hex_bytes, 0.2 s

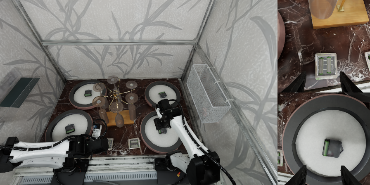R 156 773 352, -6 97 23, 97 0 26, 59. L -218 803 260, 14 82 55, 99 -12 -6, 59. Camera 904, 1 78 63, 100 -1 0

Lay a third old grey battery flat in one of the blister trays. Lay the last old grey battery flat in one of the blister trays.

8008008008008008005F587C67D82586983D7CB5DE
